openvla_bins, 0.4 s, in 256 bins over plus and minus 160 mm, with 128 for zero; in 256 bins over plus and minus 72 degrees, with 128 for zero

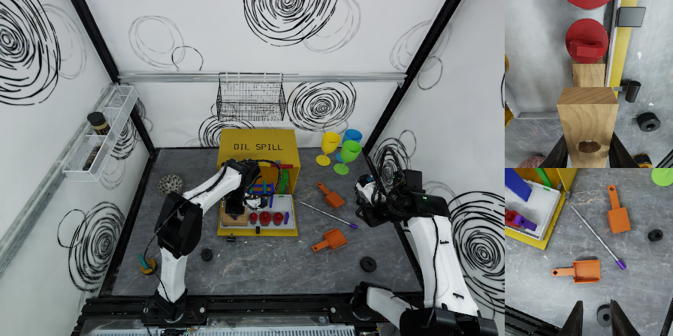R 364 147 755, -18 23 96, 93 -27 25, 28. L -71 167 885, -15 63 76, 1 77 -64, 36. Camera 901, 1 -64 -77

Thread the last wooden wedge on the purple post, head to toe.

128 128 128 128 128 128 79 128 133 135 128 128 128 67
